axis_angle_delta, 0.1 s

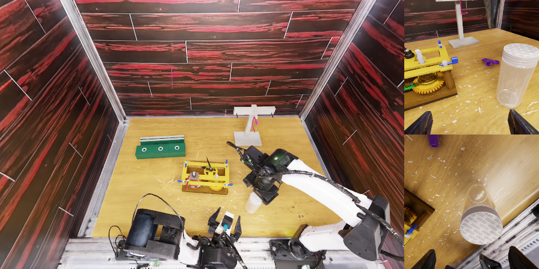R 169 -145 162, 3 3 -100, -79 -62 -4, 75. L 107 -38 93, 90 -41 -15, -42 -91 -4, 75. Camera -124 62 885, 63 0 -77, 0 -100 -1

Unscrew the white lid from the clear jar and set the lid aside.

right position: -0.7 -0.3 0.3; rotation: -0.59 0.76 -0.28 2.3; gripper: 7.4
left position: 0.5 -4.5 0.1; rotation: -0.73 -0.47 -0.50 5.7; gripper: 7.5
